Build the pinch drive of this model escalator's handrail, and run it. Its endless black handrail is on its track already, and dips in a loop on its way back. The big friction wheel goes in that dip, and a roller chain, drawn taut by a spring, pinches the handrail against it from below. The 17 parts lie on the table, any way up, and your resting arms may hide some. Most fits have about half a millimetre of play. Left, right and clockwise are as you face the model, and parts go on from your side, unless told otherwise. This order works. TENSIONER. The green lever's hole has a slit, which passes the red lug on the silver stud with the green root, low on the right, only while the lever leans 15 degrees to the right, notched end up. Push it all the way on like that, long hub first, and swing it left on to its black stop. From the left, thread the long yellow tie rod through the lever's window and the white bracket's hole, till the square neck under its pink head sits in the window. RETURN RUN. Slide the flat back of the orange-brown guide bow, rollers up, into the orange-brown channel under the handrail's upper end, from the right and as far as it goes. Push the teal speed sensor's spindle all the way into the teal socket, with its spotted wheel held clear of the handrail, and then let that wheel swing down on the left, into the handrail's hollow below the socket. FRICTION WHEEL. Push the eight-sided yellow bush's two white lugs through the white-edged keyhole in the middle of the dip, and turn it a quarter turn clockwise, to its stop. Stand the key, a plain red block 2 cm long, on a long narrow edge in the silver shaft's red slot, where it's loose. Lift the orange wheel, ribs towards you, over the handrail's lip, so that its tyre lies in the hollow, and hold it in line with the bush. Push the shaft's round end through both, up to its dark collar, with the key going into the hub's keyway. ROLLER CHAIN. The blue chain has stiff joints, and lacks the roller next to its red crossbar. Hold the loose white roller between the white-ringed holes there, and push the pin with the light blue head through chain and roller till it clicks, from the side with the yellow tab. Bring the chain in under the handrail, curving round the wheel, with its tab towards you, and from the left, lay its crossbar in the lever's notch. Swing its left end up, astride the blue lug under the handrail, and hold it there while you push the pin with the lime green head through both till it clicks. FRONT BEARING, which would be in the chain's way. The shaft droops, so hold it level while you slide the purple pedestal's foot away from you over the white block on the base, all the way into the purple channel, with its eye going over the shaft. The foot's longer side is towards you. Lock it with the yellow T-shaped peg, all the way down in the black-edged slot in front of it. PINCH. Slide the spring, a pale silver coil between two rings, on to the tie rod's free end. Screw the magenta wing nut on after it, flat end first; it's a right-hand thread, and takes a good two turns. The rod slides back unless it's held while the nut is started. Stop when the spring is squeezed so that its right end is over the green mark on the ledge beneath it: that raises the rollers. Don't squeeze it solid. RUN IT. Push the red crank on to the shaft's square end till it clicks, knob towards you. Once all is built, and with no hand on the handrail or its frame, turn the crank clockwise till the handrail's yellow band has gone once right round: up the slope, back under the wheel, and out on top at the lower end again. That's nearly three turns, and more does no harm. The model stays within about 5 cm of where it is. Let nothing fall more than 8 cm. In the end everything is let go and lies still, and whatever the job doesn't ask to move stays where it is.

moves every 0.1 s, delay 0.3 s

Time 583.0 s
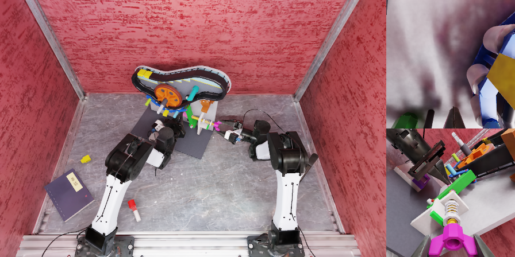C556 R531714398406498533522421557045 L489715416525499597468406508000

R497502500
R498502500
R499501501
R499501501501500499490
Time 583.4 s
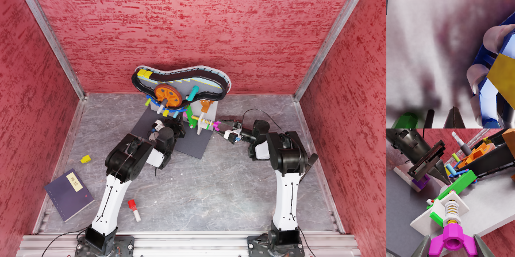C556 R530714398406498533522421557045 L489715416525499597468406508000

R498501501503500498490
R497501500509500496490
R497501500515500493490
R497500501520500492490
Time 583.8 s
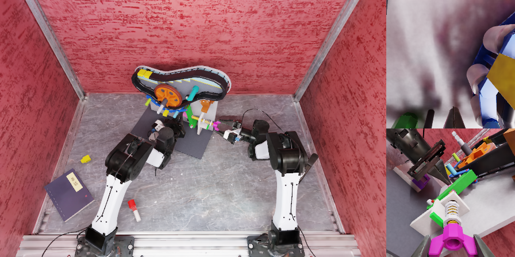C556 R530714398406498533522421557045 L489715416525499597468406508000

R497500502523500491490
R496500503524500490490
R495501502524500490490
R496500502524500490490
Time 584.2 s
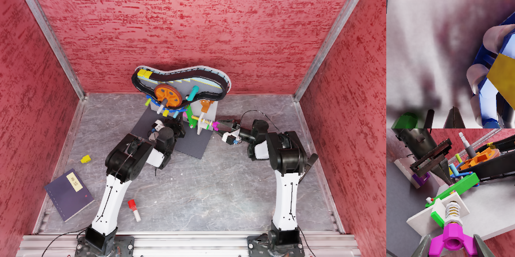C556 R529715398406499533517412545045 L489715416525499597468406508000

R497501502524500490490
R497500502525500489490
R497500502525500489490 L501500500
R498500501525500489490
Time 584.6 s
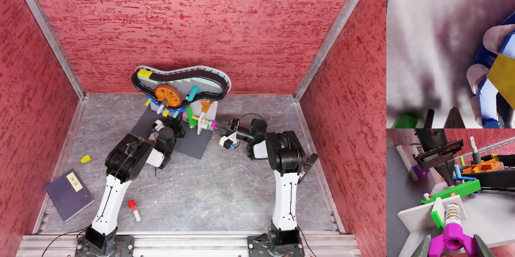C556 R528715399405500532508403523045 L489715416525499597468406508000

R498500501525500490490
R497500501524500490490 L502500499
R496500502524500490490 L503500499
R495500502525500490490 L503501499
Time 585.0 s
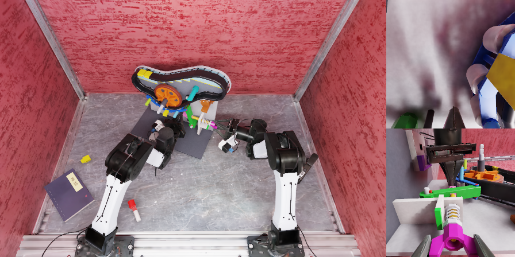C556 R528716399405501532499400501045 L489715416525499597467406508000

R494500502525500490490 L503500499
R494500502518500492490 L504500499
R494500502511500495490 L504500499
R494500502506501497490 L504500499
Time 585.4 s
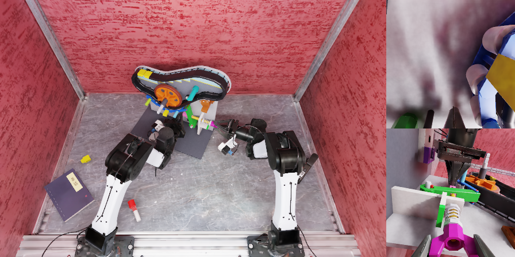C556 R528716399405502532489404475045 L489715416525499597467406508000

R494500502 L504500499
R495500502 L504500499
R495500502 L504500499
R495500502 L504500499
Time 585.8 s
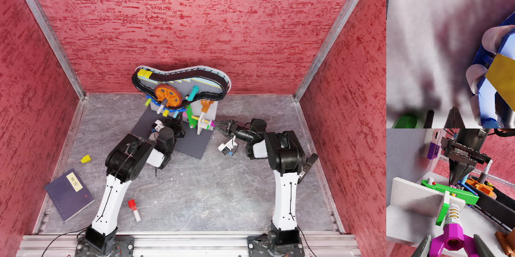C556 R528716400405503532485408463045 L489715416524499597467406507000

R494500502 L504500499
R494500501478501509490 L503500499
R494500502457501518490 L503500499
R494500502439501525490 L503500499
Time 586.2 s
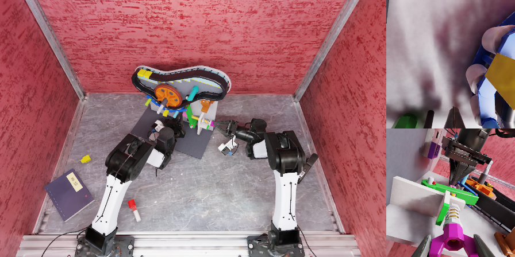C556 R528716400405503532484409462045 L489715416524499597467406507000

R495500502430501528490 L503500499
R495500501425501530490 L503500499
R495500501423501532490 L503500499
R495500502421501532490 L503500500
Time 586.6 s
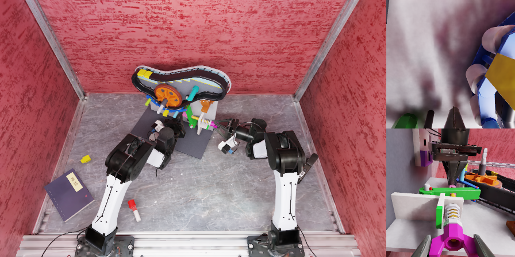C556 R528716399405502532495401489045 L489715416524499597467406507000

R495500501421500532490 L503500500
R495500501421500533490 L503500500
R495500501420500533490 L503500500
R495500501421500533490 L503500500
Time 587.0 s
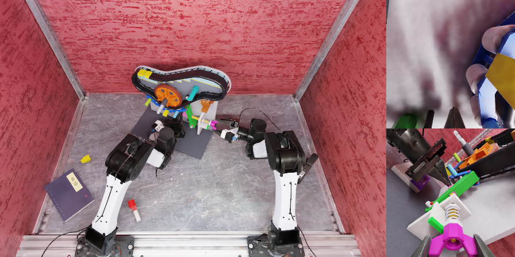C556 R527714400406498533524426563045 L489715416524499597467406507000

R495501501421500532490 L503500499
R496500501421501532490 L503500499
R496500501421501532490 L503500499
R496500501421501532490 L503500500
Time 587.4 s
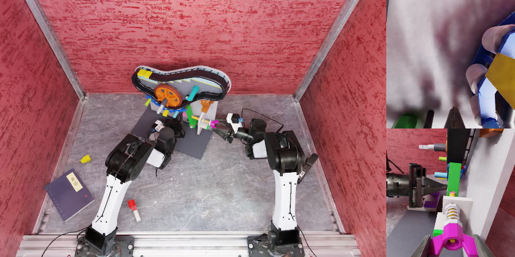C556 R528713401407496536536487592045 L489715416524499597467406507000

R496500501421501532490 L503500500
R496500501421501532490 L503500499
R496500501421501532490 L503501499
R496500501422501532490 L503500499
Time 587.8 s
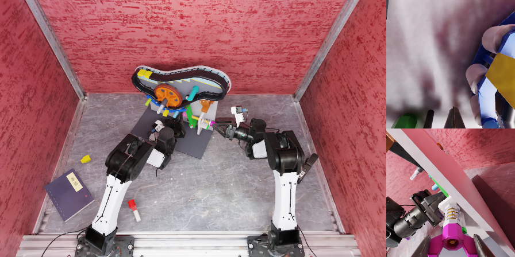C556 R528714402408498539529562573045 L489715416524499597467406507000

R497500501422501532490 L503500499
R497499501443501523490 L503500499
R497499501465501515490 L503501499
R497499501482501508490 L503500499
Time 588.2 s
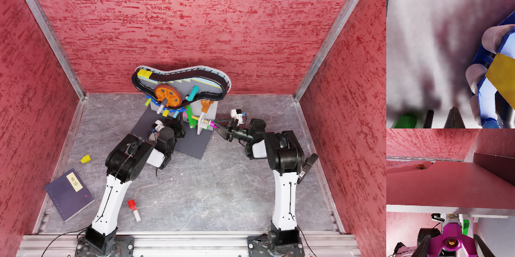C556 R528715403409502541501600499045 L489715416524499597467406507000

R497499501490501504490 L503501499
R497499500495501502490 L503501499
R497499500 L503500499
R497499500 L503500499
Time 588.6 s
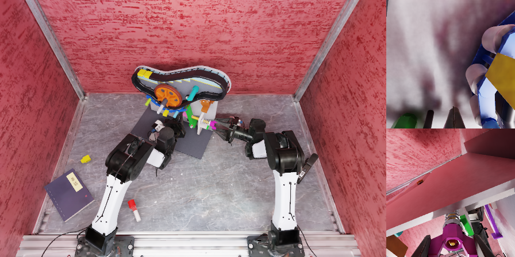C556 R528716403409503540487592463045 L489715416524499597467406507000

R497499500 L503501499
R498499501 L503501499
R499499500 L500501501
R501499500 L497501502
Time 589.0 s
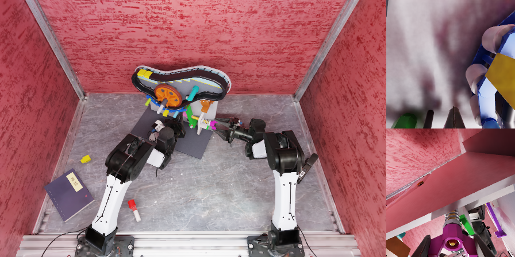C556 R528716403409504540486590459045 L489715416524499597467406507000

R502499500 L495500503
R502499500501501500514 L495501503
R502499500501501500510 L495501503
R502499500501501500509 L496501502
R502499498 L494500503
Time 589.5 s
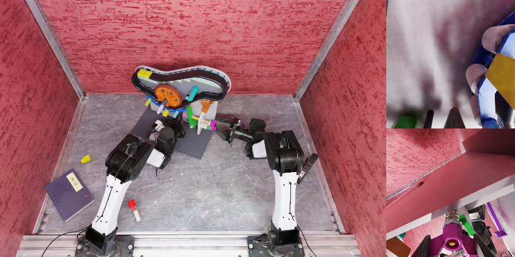C556 R528716403409504540485590459045 L489715416524499597467406507000

R504499498 L494500503
R504499498 L494500503
R503499498 L494501503
R502499497 L494501502
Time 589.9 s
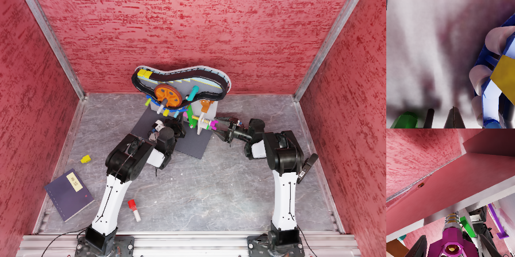C556 R528716403409504541485590458055 L489715416525499597468406508000

R501499497 L494501502
R501498498 L494500502
R501497499 L494500502
R501497500 L494501502
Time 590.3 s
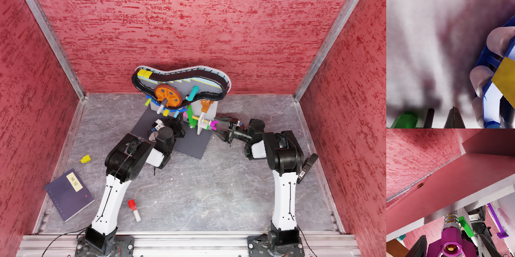C556 R528717403409504541485589458055 L489715416528499596468406508000

R501498500 L495500501
L495500502
L495500501
R500499500522500491500 L495500501
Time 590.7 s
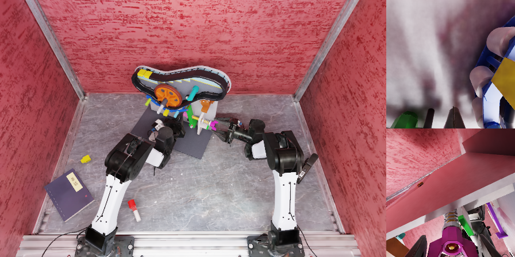C556 R528716403409504541485590459055 L489715416528499596468406508000

R500499500542500482500 L495501501
R500499500559500475500 L496501501
R500499500567500472500 L496500501
R500499500571500470500 L497501501
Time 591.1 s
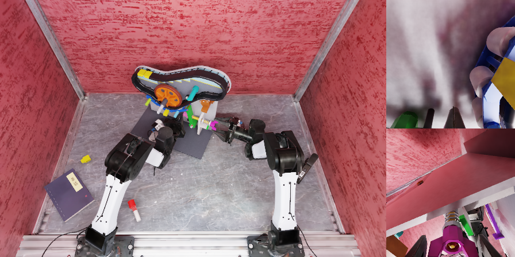C556 R528716403409503541489594468055 L489715416528499596468406508000

R500499500573500470500 L498500500
R500499500574500469500 L498501500
R500499500574500469500
R500500500574500469500
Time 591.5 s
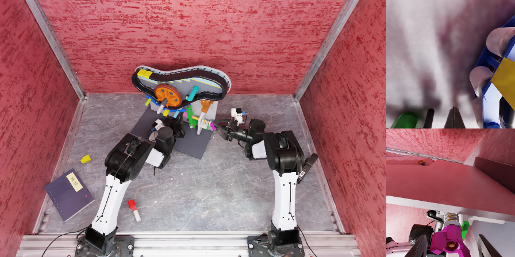C556 R528715403409500541513595529055 L489715416527499596468406508000

R500499500575500469500
R500499501575500469500
R500500501575500469500
R500500501574500469500
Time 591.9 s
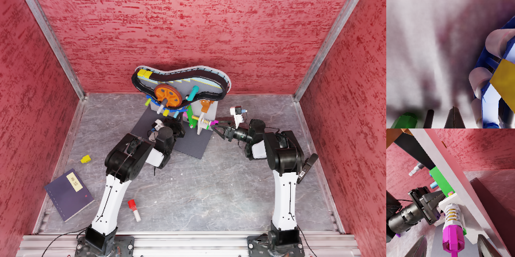C556 R527714402408497540532553578055 L489715417527499596468406508000

R500501501574500469500
R500501501573500469500
R500501501573500469500
R500501501552501477500
